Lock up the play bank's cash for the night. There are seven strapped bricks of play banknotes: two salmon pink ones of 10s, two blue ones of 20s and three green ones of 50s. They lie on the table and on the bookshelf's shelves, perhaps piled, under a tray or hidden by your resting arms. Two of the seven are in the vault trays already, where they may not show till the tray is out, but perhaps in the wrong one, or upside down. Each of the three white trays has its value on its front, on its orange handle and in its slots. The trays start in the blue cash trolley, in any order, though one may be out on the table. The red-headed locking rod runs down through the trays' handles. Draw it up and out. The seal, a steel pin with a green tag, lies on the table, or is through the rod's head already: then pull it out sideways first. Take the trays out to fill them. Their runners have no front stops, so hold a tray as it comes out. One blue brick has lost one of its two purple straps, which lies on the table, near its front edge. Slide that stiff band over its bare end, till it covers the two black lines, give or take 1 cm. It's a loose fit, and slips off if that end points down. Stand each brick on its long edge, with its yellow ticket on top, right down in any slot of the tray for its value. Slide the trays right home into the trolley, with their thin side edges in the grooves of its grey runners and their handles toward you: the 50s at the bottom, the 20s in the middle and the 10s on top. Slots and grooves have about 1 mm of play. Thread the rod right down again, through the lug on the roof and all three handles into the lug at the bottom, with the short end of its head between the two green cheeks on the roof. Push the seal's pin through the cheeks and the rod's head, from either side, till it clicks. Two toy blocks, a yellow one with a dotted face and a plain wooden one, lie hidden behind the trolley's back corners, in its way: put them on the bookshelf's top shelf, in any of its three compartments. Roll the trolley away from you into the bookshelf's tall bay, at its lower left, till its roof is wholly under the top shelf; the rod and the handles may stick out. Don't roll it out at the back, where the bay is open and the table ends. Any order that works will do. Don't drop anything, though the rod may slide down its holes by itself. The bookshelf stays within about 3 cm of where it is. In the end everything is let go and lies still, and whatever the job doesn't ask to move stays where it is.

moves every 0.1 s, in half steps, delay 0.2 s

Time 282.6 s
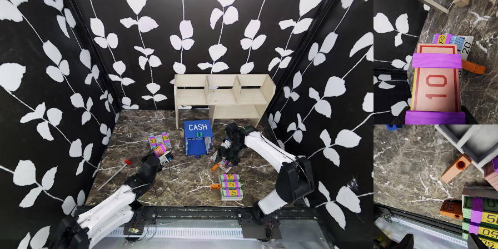C550 R551692342458588478590537476061 L463690352498544590540583461051

R492496503483534495500 L551466495522510520490
R492496503480536495500 L561462496524512519490
R492496503480538495500 L564456498524514519490
R490496505483536495500 L559452500525512514490
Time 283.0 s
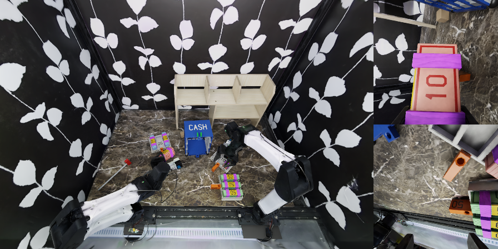C550 R550691343455587478586534461061 L472692349501543590523588458051

R489496506483538495500 L566450498525514514490
R488494508483540495500 L571454496523514516490
R489494509484534497500 L564456498522512514490
R489494509484536497500 L568458497521514516490
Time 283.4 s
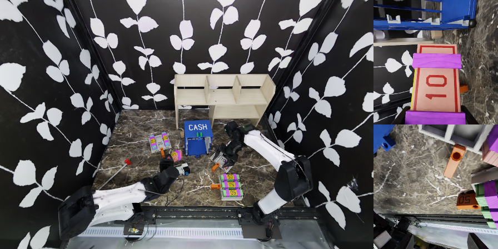C550 R549690343452585479576528442061 L484693346508540591501592460051

R489494509483538498500 L569460495519516517490
R490498508484534497500 L563462495519514515490
R488496508484536497500 L568464494518514516490
R486494509483538495500 L572464492518516519490
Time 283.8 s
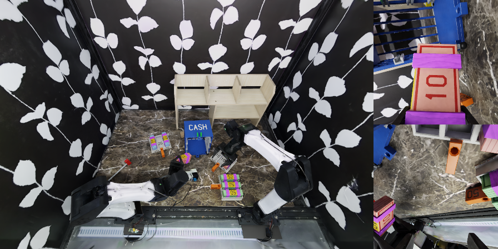C550 R548689344449584481565523427061 L496693344514538591483592465051

R488494508484534497500 L565466494516514515490
R489494509484536497500 L565466494518514516490
R491496510484536497500 L559468494516514518490
R490496508486534495500 L561470493516514518490
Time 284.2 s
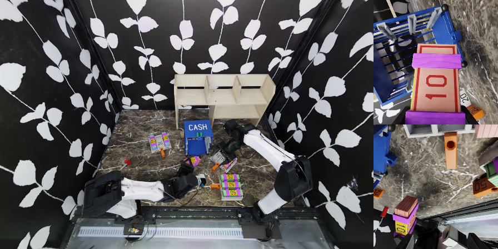C550 R546688344447583483552516416061 L507693341521537591466590471051

R492496506490526496500 L540468498515508508490
R494496503494518497500 L533468500513506504490
R496494504497514497500 L528470501511504502490
R497494503499510499500 L533468500510504501490
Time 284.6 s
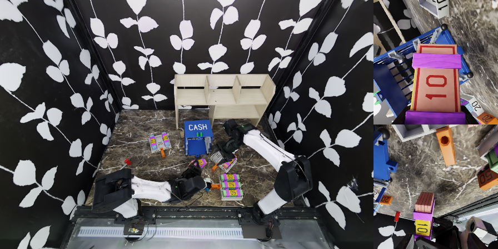C550 R545688344445582485540509409061 L515693339525537590454586477051

R497494500500508497500 L530470500510504498490
R497494500501506499500 L526470502510502498490
R499494501 L523474502510502498490
R499494501501504499500 L523474502508502497490
